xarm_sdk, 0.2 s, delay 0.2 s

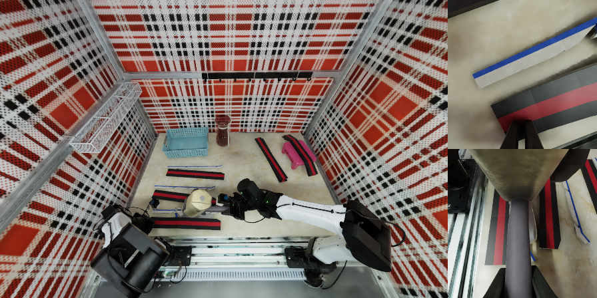R 168 62 108, 1 76 -64, 100 -2 -1, 24. L 125 414 20, 25 -12 -96, -42 -91 0, 6. Camera -43 58 798, 64 1 -77, 1 -100 0
right.set_servo_cartesian([168.5, 62.2, 107.7, -178.7, -49.8, 87.8])
right.set_gripper_position(233)
left.set_servo_cartesian([124.7, 414.5, 19.9, 180.0, -16.2, -24.7])
left.set_gripper_position(54)

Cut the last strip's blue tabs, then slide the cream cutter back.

right.set_servo_cartesian([174.3, 121.0, 128.7, -186.0, -53.2, 92.2])
right.set_gripper_position(0)
left.set_servo_cartesian([119.9, 406.7, 9.0, 179.7, -16.1, -25.8])
left.set_gripper_position(55)
